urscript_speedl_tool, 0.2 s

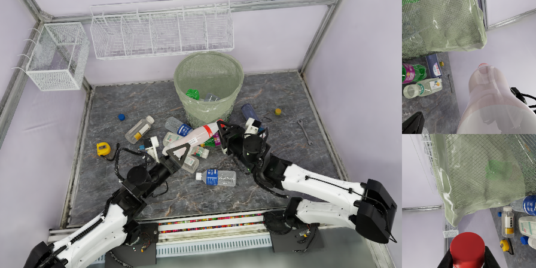R 52 677 406, -54 15 83, 6 99 -14, 29. L -72 700 326, 69 1 73, 24 -95 -22, 92. Camera 940, -2 87 49, 100 2 0

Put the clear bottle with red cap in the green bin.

speedl(in_tool([0.001, -0.003, 0.002, 0.01, -0.01, 0.01]), a=5) # right
rq_move(255) # right
speedl(in_tool([-0.002, -0.018, 0.005, 0.04, 0.00, -0.02]), a=5) # left
rq_move(14) # left
